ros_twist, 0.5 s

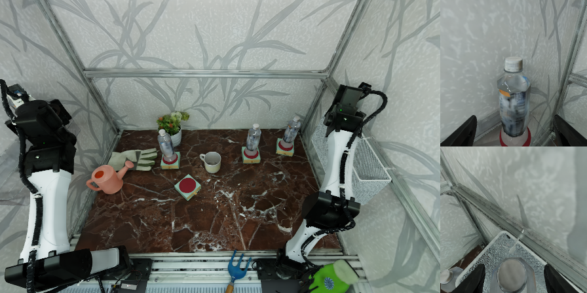R 447 -540 406, 62 -66 -43, -74 -68 -1, 63. L 335 494 509, 62 79 -1, 79 -62 -1, 84. Camera -114 -55 896, 63 -1 -77, 0 -100 1

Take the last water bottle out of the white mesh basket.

right_twist: {linear: {x: -0.001, y: 0.001, z: 0.001}, angular: {x: 0.00, y: 0.00, z: 0.00}}
right_gripper: {position: 0.062}
left_twist: {linear: {x: 0.000, y: 0.000, z: 0.000}, angular: {x: 0.00, y: 0.00, z: 0.00}}
left_gripper: {position: 0.085}
